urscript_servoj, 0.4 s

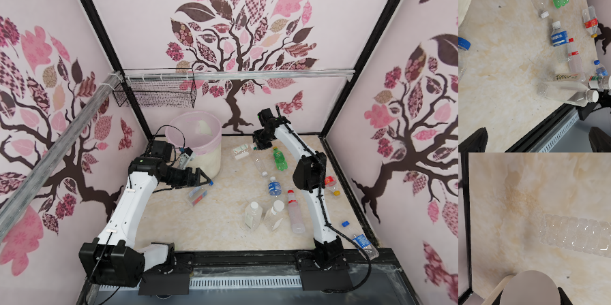R joints 19 140 140 -65 -7 87, 529 -98 141, 34 26 -90, -84 -34 -42, 39. L joints -6 69 70 -69 41 -1, 233 170 255, 22 -67 -71, -29 -74 61, 88. Camera -153 53 868, 66 0 -75, -2 -100 -1
servoj([0.3393, 2.4484, 2.4362, -1.1368, -0.1263, 1.5260]) # right
rq_move(145) # right
servoj([-0.1022, 1.2102, 1.2208, -1.2046, 0.7154, -0.0212]) # left
rq_move(3) # left

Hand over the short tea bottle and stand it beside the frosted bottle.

servoj([0.3262, 2.1956, 2.1718, -1.0245, -0.1568, 1.2770]) # right
rq_move(159) # right
servoj([-0.2014, 1.3235, 1.3240, -1.1688, 0.8787, 0.0815]) # left
rq_move(0) # left
